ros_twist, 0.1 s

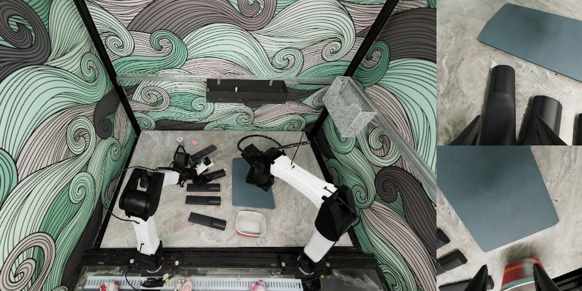R 285 -122 147, 13 -6 -99, -46 -89 -1, 50. L 388 104 55, 32 -74 -59, -92 -40 1, 55. Camera -119 64 901, 64 -1 -77, 1 -100 2

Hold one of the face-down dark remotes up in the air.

right_twist: {linear: {x: 0.000, y: 0.000, z: 0.000}, angular: {x: 0.00, y: 0.00, z: 0.00}}
right_gripper: {position: 0.050}
left_twist: {linear: {x: 0.000, y: 0.000, z: 0.000}, angular: {x: 0.01, y: 0.03, z: 0.01}}
left_gripper: {position: 0.055}
